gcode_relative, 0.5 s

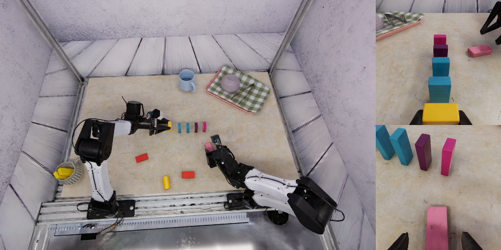R 235 -157 55, 77 25 -58, 31 -95 -1, 52. L 369 49 68, 0 -96 -26, -100 1 -1, 28. Camera -116 -20 955, 48 -3 -88, -6 -100 0

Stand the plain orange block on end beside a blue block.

T1 G91 G1 X0.9 Y-1.1 Z-28.9 A-0.1 B-0.2 C0.0 S51.8
T2 G91 G1 X1.6 Y1.1 Z-12.8 A0.0 B0.0 C0.0 S17.6
